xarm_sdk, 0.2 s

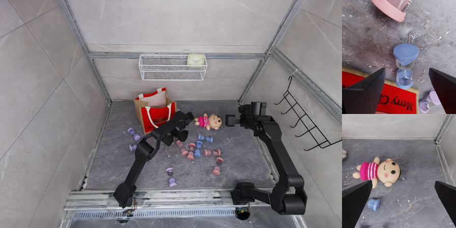R 353 -314 271, 74 -3 -67, -2 -100 1, 86. L 355 67 75, 17 31 -94, -83 55 4, 59. Camera -122 81 885, 63 -2 -77, -1 -100 2
right.set_servo_cartesian([352.5, -313.8, 271.1, 178.9, -47.6, -0.5])
right.set_gripper_position(849)
left.set_servo_cartesian([355.0, 66.8, 75.3, 177.8, 20.6, -124.1])
left.set_gripper_position(582)

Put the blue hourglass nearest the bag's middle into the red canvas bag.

right.set_servo_cartesian([352.6, -313.7, 271.3, 178.9, -47.6, -0.5])
left.set_servo_cartesian([357.5, 71.3, 45.4, 177.8, 20.6, -123.3])
left.set_gripper_position(586)
